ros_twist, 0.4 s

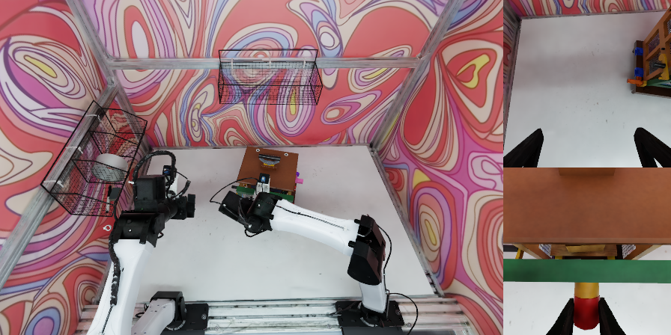R 299 27 194, 70 -15 -70, -22 -97 -1, 23. L 280 288 257, 69 -4 -72, -6 -100 0, 86. Camera -119 63 905, 63 -1 -77, -2 -100 -1

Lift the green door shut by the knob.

right_twist: {linear: {x: 0.030, y: -0.008, z: 0.010}, angular: {x: 0.01, y: 0.05, z: 0.01}}
right_gripper: {position: 0.019}
left_twist: {linear: {x: 0.000, y: 0.000, z: 0.000}, angular: {x: 0.00, y: 0.00, z: 0.00}}
left_gripper: {position: 0.087}
